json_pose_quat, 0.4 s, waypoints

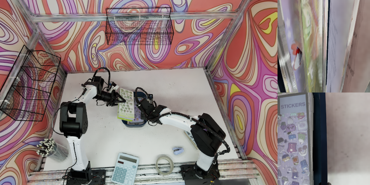R 335 -44 66, 51 7 -86, -5 -99 -11, 6. L 394 106 117, -8 -86 -50, 4 -50 86, 21. Camera -84 30 937, 55 -3 -83, -5 -100 0
{"right": {"position": [0.335, -0.044, 0.066], "rotation": [0.047, -0.962, 0.039, -0.265], "gripper": 0.006}, "left": {"position": [0.394, 0.106, 0.117], "rotation": [0.499, 0.866, -0.004, -0.042], "gripper": 0.021}}

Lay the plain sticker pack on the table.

{"right": {"position": [0.330, -0.048, 0.059], "rotation": [0.035, -0.967, 0.036, -0.252], "gripper": 0.000}, "left": {"position": [0.394, 0.107, 0.141], "rotation": [0.517, 0.855, -0.016, -0.024], "gripper": 0.000}}
